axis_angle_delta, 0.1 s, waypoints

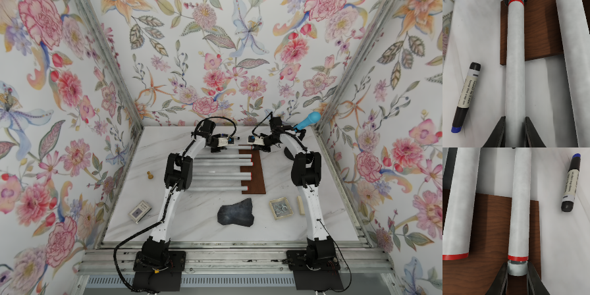R 572 -136 28, 23 58 -78, 96 0 28, 20. L 579 35 27, 30 -63 -72, -91 4 -42, 21. Camera -133 63 887, 63 0 -77, -1 -100 0

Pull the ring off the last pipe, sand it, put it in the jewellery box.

right position: 0.4 -1.2 0.2; rotation: -0.76 -0.27 -0.59 1.8; gripper: 0.0
left position: 0.2 1.1 0.0; rotation: 0.37 0.12 0.92 1.4; gripper: 0.0
